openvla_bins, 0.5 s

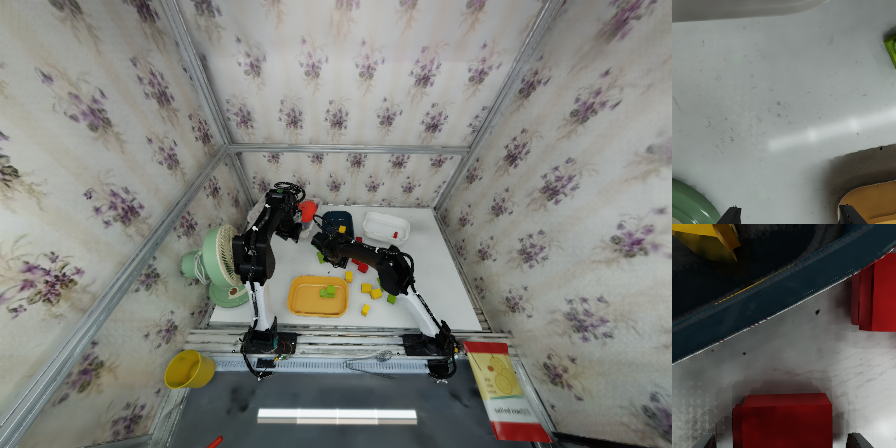R 11 178 952, 13 36 92, 93 28 -25, 56. L -198 69 868, -1 67 75, 96 22 -18, 43. Camera 854, 2 -66 -75

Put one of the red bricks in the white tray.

130 129 129 129 131 131 163 128 128 128 128 128 128 122
